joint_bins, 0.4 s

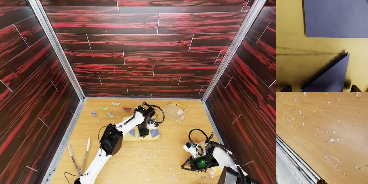R joints -24 78 38 -75 -40 -40, 139 -246 83, -5 72 -69, 11 -69 -72, 0. L joints -40 145 130 -74 0 34, 372 -7 21, 0 1 -100, -96 -28 0, 62. Camera -57 -1 888, 70 4 -71, 4 -100 -1

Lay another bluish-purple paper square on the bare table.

128 128 128 128 128 128 0 106 99 92 164 95 86 162
